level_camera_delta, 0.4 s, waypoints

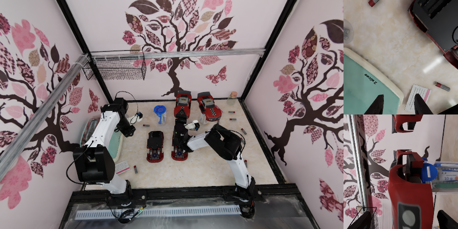R 49 685 585, 17 -2 99, 0 100 2, 80. L -268 679 452, 0 98 18, 72 12 -68, 40. Camera 860, -2 76 65, 100 3 0

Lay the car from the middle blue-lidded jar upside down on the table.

R502499521501499501499 L500500500500500500499
